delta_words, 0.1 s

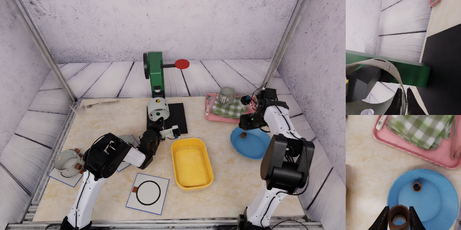R 317 731 562, -17 89 41, 97 7 25, 26. L -72 774 631, 25 1 97, 19 98 -6, 6. Camera 875, -1 76 65, 100 2 0

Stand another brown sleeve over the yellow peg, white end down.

R left 67 up 50 away 20 tipaway 20 ccw 9 tipleft 11 close 16 L right 5 down 5 away 4 tipaway 1 cw 1 tipright 1 close 6
